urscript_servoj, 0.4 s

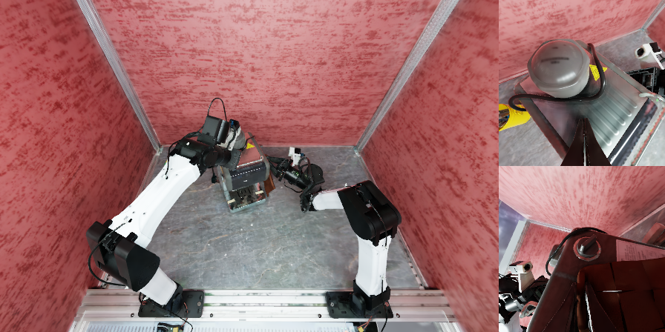R joints 22 120 59 74 -34 85, 458 -20 218, 55 82 16, 28 0 -96, 10. L joints -24 95 98 -50 0 0, 408 114 288, 62 -28 -73, -42 -91 0, 0. Camera -53 59 798, 64 0 -77, 0 -100 1
servoj([0.3767, 2.1004, 1.0287, 1.2961, -0.5925, 1.4829]) # right
rq_move(229) # right
servoj([-0.4209, 1.6552, 1.7064, -0.8642, 0.0045, -0.0036]) # left
rq_move(255) # left

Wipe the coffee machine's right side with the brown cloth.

servoj([0.3771, 1.9329, 0.8495, 1.3690, -0.6756, 1.4791]) # right
rq_move(255) # right
servoj([-0.4204, 1.6699, 1.6728, -0.9156, 0.0023, -0.0093]) # left
